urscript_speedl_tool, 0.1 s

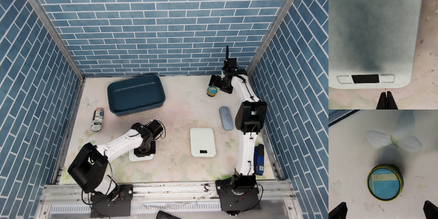R 314 888 688, -15 91 39, 93 27 -26, 91. L -107 924 287, -2 100 -2, 100 2 4, 0. Camera 980, -1 86 51, 100 1 0

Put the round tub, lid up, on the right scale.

speedl(in_tool([0.001, 0.000, -0.003, 0.00, 0.00, 0.00]), a=5) # right
rq_move(0) # right
speedl(in_tool([0.004, -0.001, -0.030, 0.00, 0.00, 0.00]), a=5) # left
rq_move(255) # left
